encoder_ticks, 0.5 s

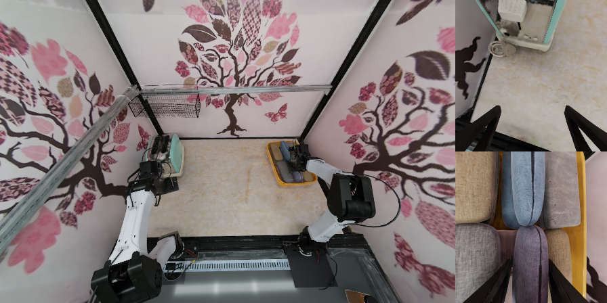R joints -5 101 64 -24 13 -15, 410 -377 77, 45 -26 -85, 4 -95 31, 54. L joints 15 64 55 -56 -1 -2, 247 373 160, 41 13 -90, 30 -95 0, 94. Camera -57 60 801, 64 -1 -77, -2 -100 -1
1994,3194,2775,1772,2192,1874,54,2224,2771,2671,1410,2042,2027,94

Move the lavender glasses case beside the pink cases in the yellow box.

1978,3162,3001,1497,2145,1878,53,2224,2771,2671,1410,2042,2027,94
